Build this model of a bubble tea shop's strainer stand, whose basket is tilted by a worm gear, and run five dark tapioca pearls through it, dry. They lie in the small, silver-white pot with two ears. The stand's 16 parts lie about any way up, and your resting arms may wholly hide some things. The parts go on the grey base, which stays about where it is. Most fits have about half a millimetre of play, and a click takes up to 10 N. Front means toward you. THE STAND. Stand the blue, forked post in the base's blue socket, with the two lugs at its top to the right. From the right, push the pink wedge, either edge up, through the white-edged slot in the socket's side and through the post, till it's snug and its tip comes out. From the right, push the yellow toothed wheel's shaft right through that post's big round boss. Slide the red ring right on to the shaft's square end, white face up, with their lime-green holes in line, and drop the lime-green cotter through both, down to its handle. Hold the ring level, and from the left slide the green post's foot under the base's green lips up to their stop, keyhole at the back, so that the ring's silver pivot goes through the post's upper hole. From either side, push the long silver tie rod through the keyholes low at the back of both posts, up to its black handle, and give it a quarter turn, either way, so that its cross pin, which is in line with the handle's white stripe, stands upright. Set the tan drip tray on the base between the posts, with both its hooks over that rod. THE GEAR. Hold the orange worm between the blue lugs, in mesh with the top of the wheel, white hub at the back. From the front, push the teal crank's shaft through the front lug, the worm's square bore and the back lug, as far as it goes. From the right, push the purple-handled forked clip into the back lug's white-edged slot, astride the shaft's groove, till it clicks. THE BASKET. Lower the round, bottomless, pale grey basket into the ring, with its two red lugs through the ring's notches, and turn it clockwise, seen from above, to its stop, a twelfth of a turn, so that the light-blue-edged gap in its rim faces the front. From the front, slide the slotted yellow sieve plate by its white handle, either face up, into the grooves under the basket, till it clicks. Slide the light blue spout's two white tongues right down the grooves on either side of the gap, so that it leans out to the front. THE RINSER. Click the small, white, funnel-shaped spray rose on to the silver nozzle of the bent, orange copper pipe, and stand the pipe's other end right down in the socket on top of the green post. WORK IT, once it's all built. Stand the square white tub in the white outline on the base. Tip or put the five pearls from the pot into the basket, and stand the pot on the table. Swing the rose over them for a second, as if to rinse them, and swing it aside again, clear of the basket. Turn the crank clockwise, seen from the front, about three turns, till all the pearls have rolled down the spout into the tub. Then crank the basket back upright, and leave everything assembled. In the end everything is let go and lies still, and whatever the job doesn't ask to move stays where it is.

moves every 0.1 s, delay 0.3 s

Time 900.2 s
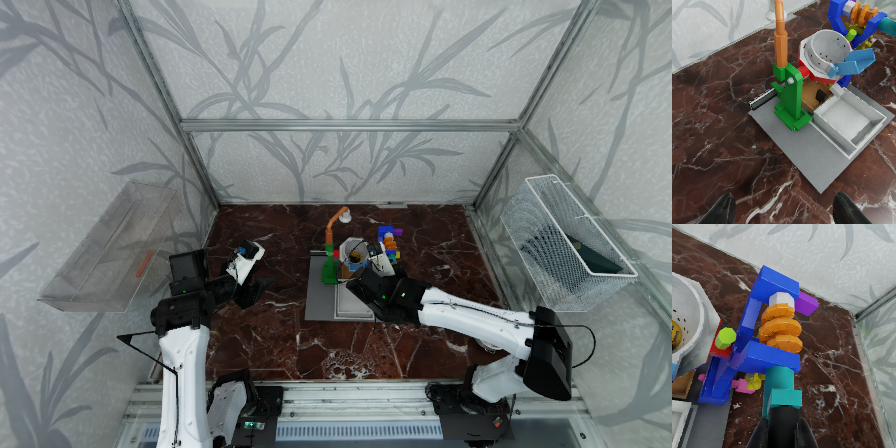C550 R545668352526544586587451500015 L458653337555554563575500434054

R506520503502500502490
R502524503502501502490
R495523503503501503490
R491521503503501503490
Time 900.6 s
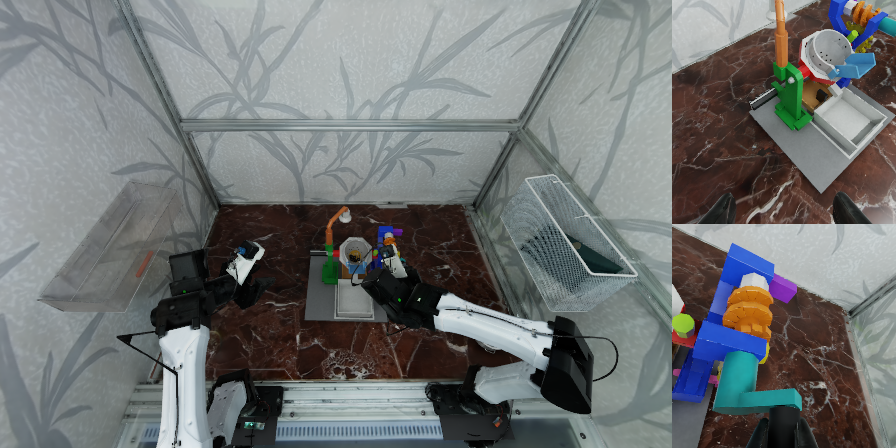C550 R552670352527544586587450499015 L458653337555554563575501434054

R486520502502501501490
R484520501501502499490
R480515500501502498490
R478509500
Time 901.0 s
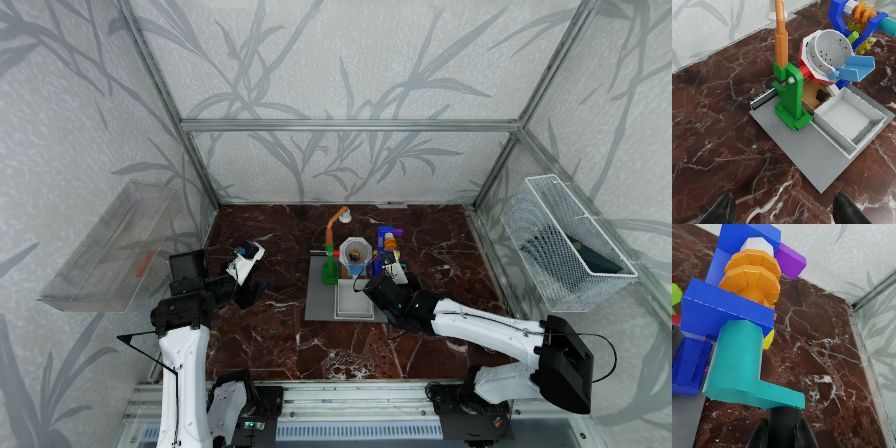C550 R553678352528544586586450498015 L458653337555554563575501434054

R478501500500501498490
R478496500500501497490
R479489500499500497490
R480484500500500497490
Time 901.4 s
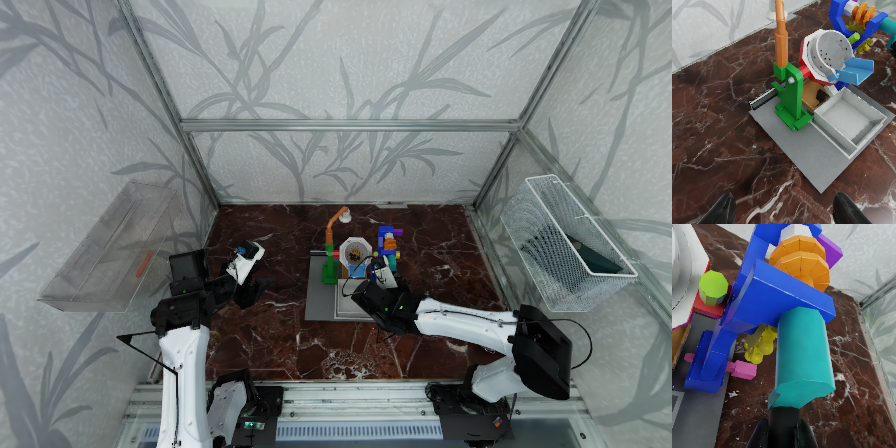C550 R548683352528544585586449498015 L458653337555554563575500434054

R485478500
R490472500499499497490
R498472500499499496490
R504475500499499496490
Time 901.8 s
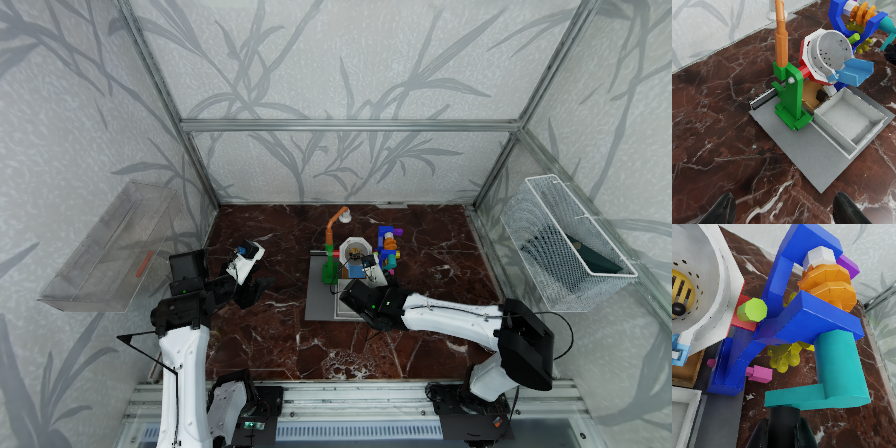C550 R541681352528545585586449499015 L458653337555554563575500434054

R509478500499498497490
R511476501501498500490
R512480501
R511488501
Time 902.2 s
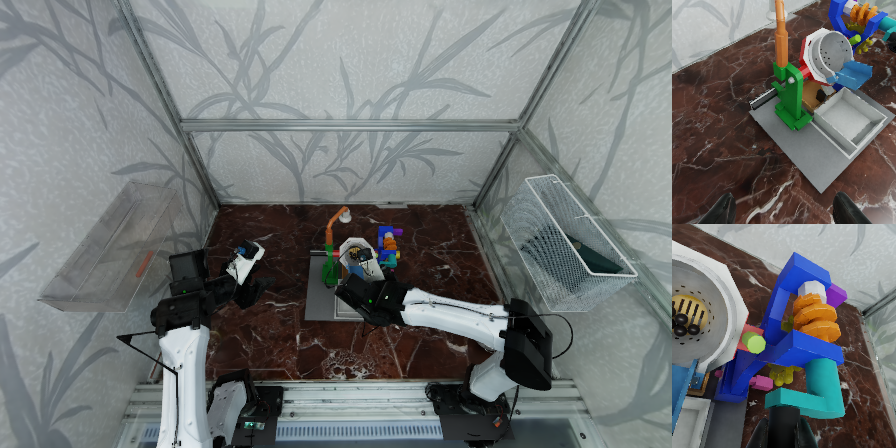C550 R538674352527545585586450499015 L458653337555554563575500434054

R508495501
R507497501500499499490
R507497501
R505498501
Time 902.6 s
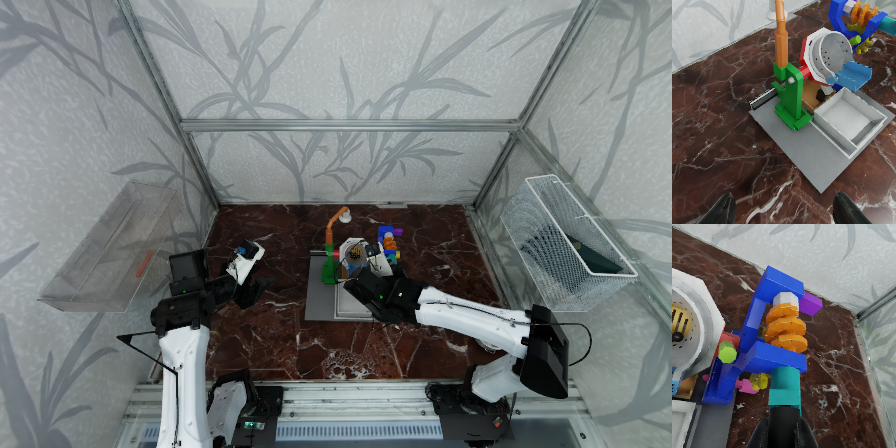C550 R542668352526545586587451500015 L458653337555554563575500434054

R501499501
R499500502
R498500502
R498500501
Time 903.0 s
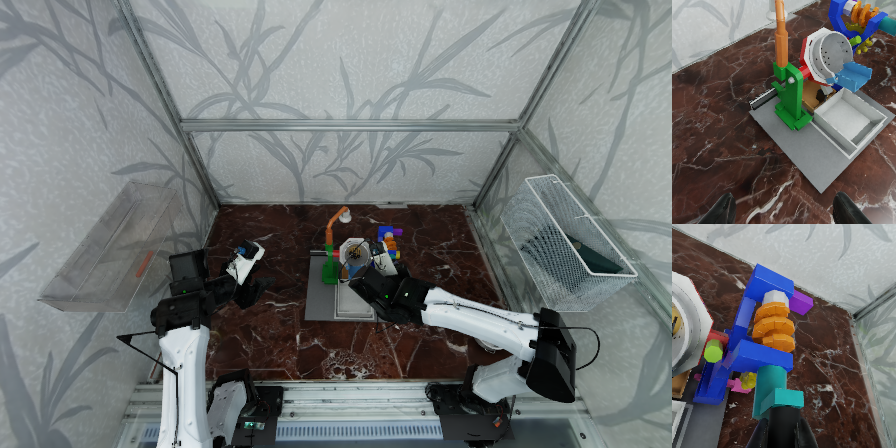C550 R545667352526544586587450500015 L458653337555554563575500434054

R498500501
R498500501
hold
hold
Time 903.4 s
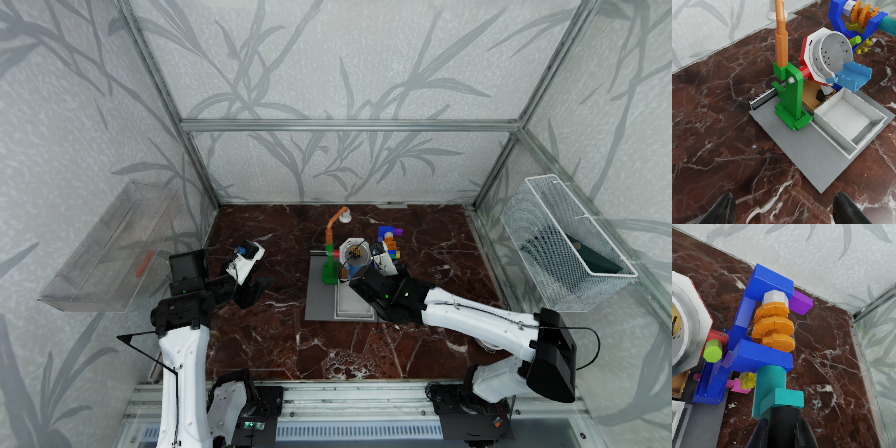C550 R545667352526544586587450500015 L458653337555554563575500434054

hold
R506502501501499501490
R513504501
R518510501501500502490
R518516502
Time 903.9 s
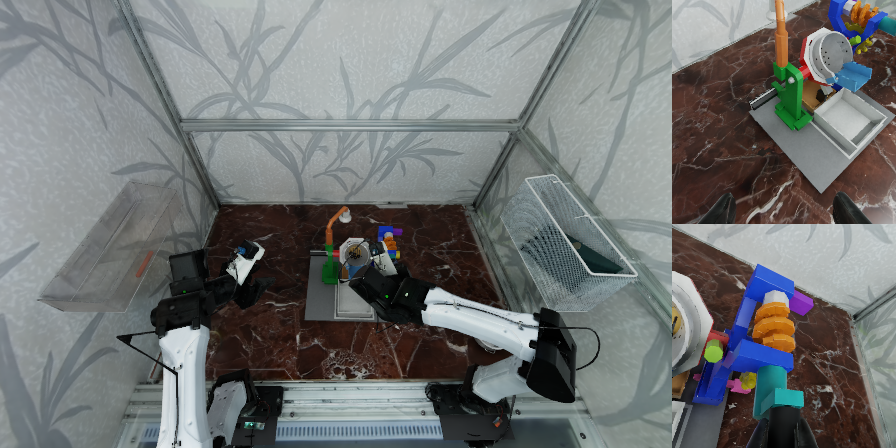C550 R545667352525544586587450500015 L458653337555554563575500434054

R512523502501501501490
R506527502501502501490
R498527502502502502490
R492524502503502503490
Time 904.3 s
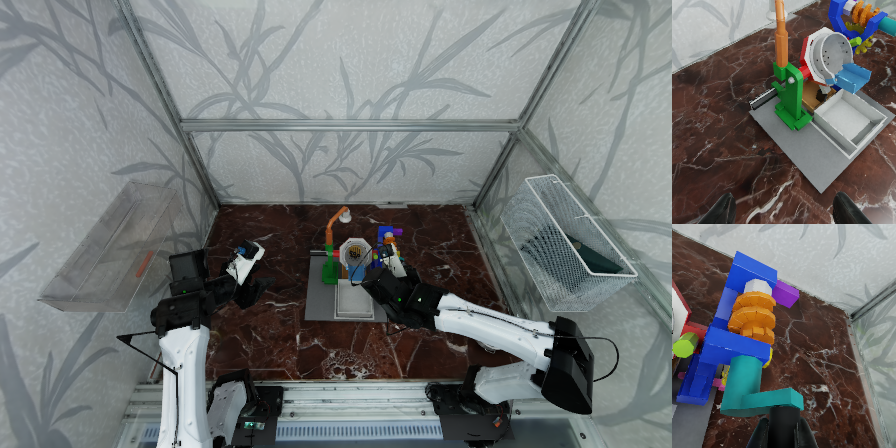C550 R551669352525543587587451499015 L458653337555554563575500434054

R487522501501502502490
R485520500501503500490
R481514499501503500490
R480509499500503499490
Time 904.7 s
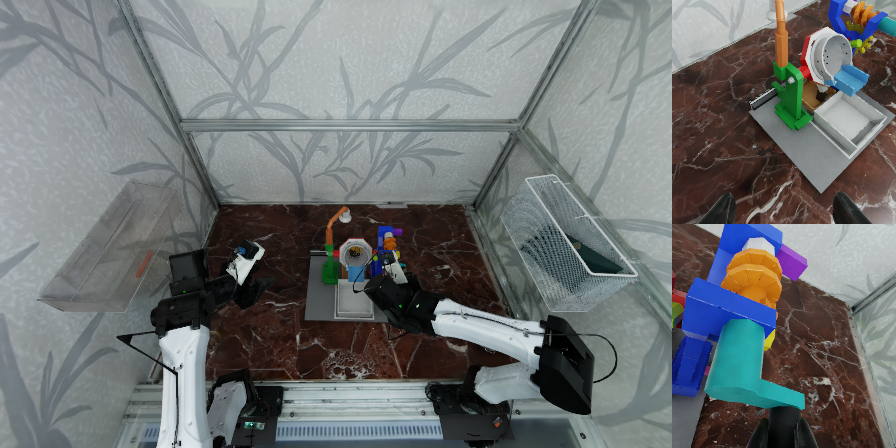C550 R553678352527543586586448499015 L458653337555554563575500434054

R480502498500503498490
R480497498499503498490
R482490498499502497490
R484486497499502497490
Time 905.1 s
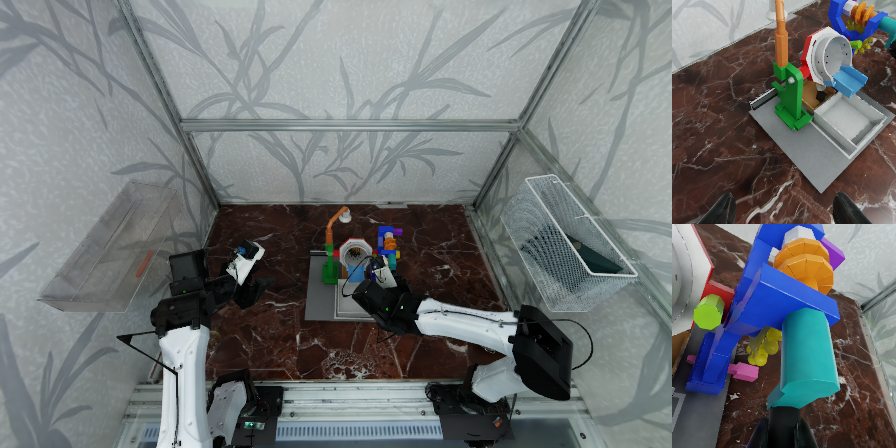C550 R547683352527543586586448499015 L458653337555554563575500434054

R489480497499501497490
R494476497498500497490
R501476498498500496490
R505477498498500496490
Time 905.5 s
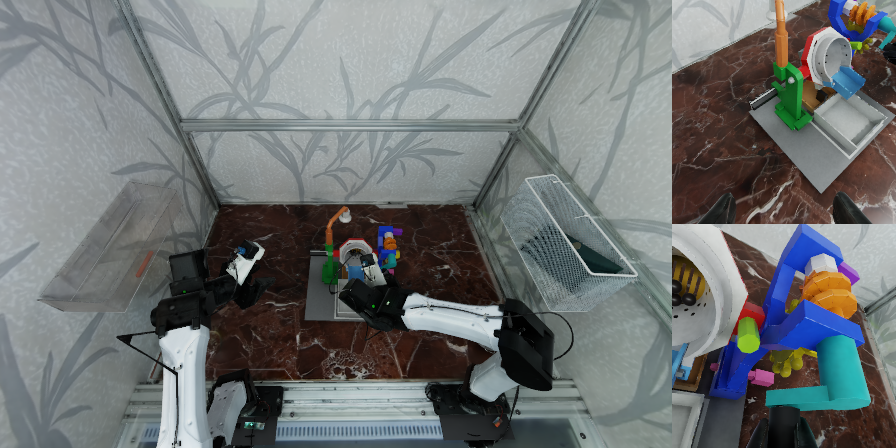C550 R540680352527544586586449499015 L458653337555554563575500434054

R509477498499499498490
R512476499500499500490
R517479499500499501490
R521484500
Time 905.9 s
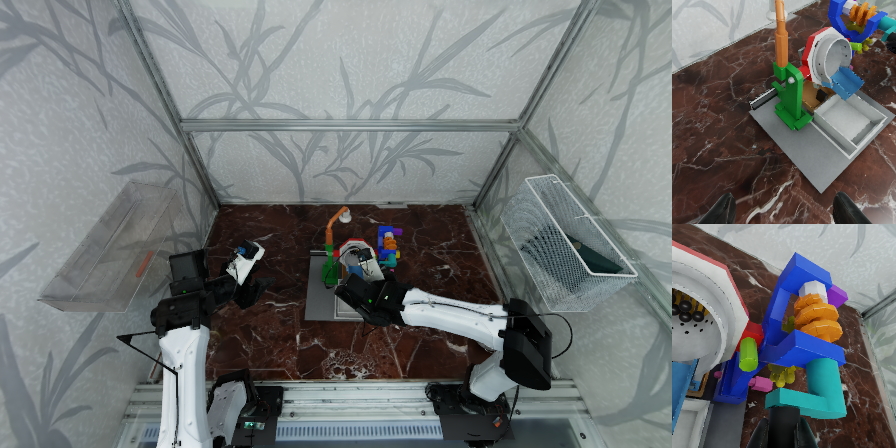C550 R538674353527544586586449500015 L458653337555554563575500434054

R523494500501499500490
R523501500
R521509501501500500490
R518515502
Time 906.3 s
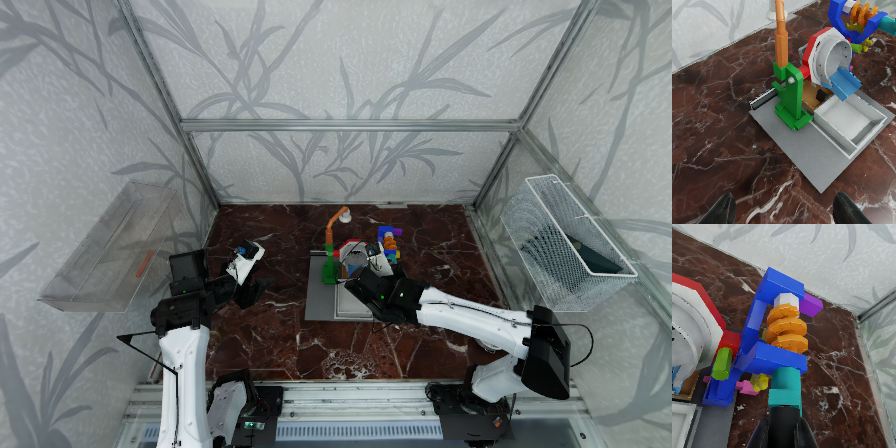C550 R543668353525544586587451500015 L458653337555554563575500434054

R511522502501501500490
R507527502501502501490
R498528501
R492526501501502503490
